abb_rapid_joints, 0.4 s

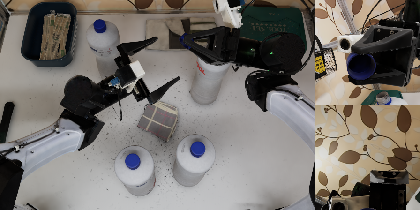R joints 13 98 62 62 -68 91, 363 -62 353, 11 98 18, 43 11 -90, 30. L joints -32 94 47 64 31 13, 337 -9 319, 41 -87 27, -80 -48 -36, 90. Camera -1 -2 854, 40 1 -92, 0 -100 -1
T_ROB_R: MoveAbsJ [12.9,97.5,62.4,62.4,-68.3,91.1], vmax, fine, tool0;
T_ROB_R: g_MoveTo 30.2;
T_ROB_L: MoveAbsJ [-32.2,93.6,46.7,64.1,31.1,12.9], vmax, fine, tool0;
T_ROB_L: g_MoveTo 90.1;

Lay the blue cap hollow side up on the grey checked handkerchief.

T_ROB_R: MoveAbsJ [13.4,97.3,60.0,69.0,-62.4,98.8], vmax, fine, tool0;
T_ROB_R: g_MoveTo 13.2;
T_ROB_L: MoveAbsJ [-33.6,89.7,46.7,59.5,25.3,16.4], vmax, fine, tool0;
T_ROB_L: g_MoveTo 90.4;
